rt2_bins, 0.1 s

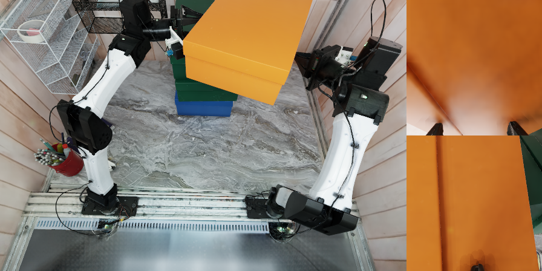R 308 -284 450, 82 55 -19, -19 -5 -98, 0. L 411 -33 454, 9 -100 2, -4 -2 -100, 51. Camera -174 -43 860, 49 1 -87, 2 -100 0

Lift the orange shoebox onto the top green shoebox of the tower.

0 136 133 128 129 127 135 255 133 134 127 128 128 133 114
